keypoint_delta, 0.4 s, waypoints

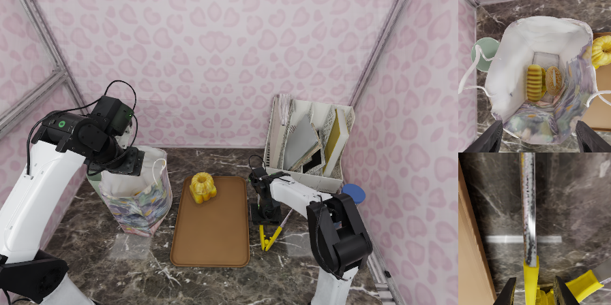R 139 773 403, 0 100 -1, 100 0 -1, 38. L -279 481 420, -10 88 45, 99 13 -2, 76. Camera 810, 1 71 71, 100 -2 0

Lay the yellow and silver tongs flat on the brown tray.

R497514506496499502505499503 L500500500504501500495500500
